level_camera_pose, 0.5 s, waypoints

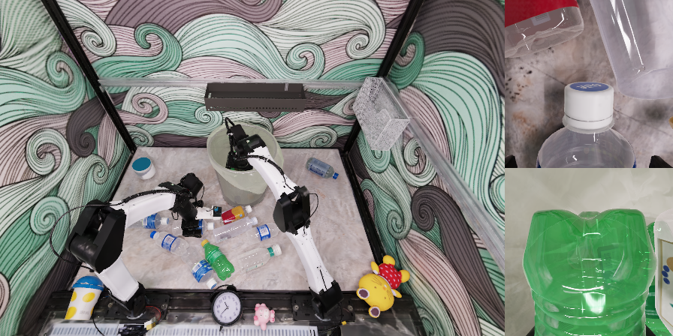R -63 728 614, -25 90 37, 96 27 -2, 59. L -205 833 407, 22 98 2, 7 1 -100, 93. Camera 879, 0 76 64, 100 0 0
R484682404475590537596527498059 L449708352522598502507501400093

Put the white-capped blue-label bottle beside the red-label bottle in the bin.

R484689403480592534597523496072 L449711351520598501506500400071
